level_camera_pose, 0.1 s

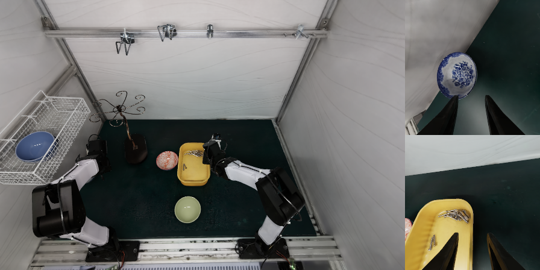R 51 772 546, -11 62 78, 99 16 1, 49. L -516 792 456, -56 77 30, 74 31 59, 43. Camera 883, 1 76 65, 100 -1 0
R513693386489562578599516501049 L371698364444577530574531559043

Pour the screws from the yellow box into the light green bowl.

R513693387491562578599515499048 L369695369444575535574526561044
